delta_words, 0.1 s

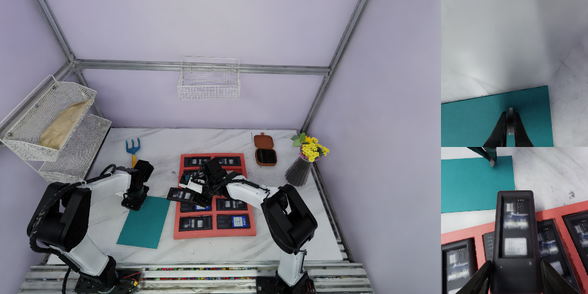R -84 782 402, -64 76 12, 18 -1 98, 55. L -330 835 389, -24 97 7, 26 -1 97, 9. Camera 862, 3 76 65, 100 -3 0

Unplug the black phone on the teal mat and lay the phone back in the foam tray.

R right 25 up 8 away 16 tipnear 1 ccw 5 tipleft 1 close 14 L down 7 near 3 tipnear 1 close 9
